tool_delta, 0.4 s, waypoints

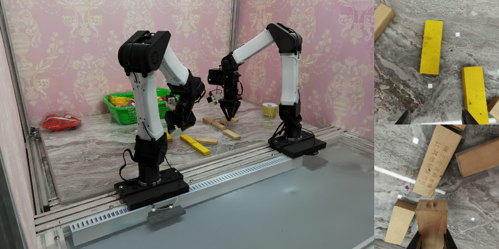R 188 430 1213, 3 100 -3, 60 0 80, 24. L -45 421 1050, -25 83 50, 89 -1 46, 49. Camera 492, 0 36 93, 100 1 0

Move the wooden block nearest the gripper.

R494522503499504470488 L528500523494497509501
